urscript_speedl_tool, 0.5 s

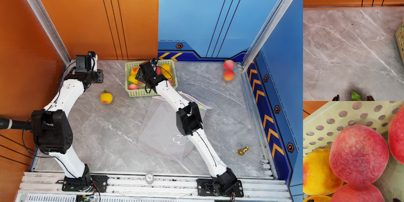R -50 880 693, -25 68 69, 88 45 -13, 76. L -289 760 612, 3 72 69, 100 0 -4, 27. Camera 933, -1 86 51, 100 1 0

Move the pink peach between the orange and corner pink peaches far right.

speedl(in_tool([-0.005, 0.003, 0.009, 0.00, 0.00, 0.00]), a=5) # right
rq_move(48) # right
speedl(in_tool([0.000, 0.000, 0.000, 0.00, 0.00, 0.00]), a=5) # left
rq_move(181) # left
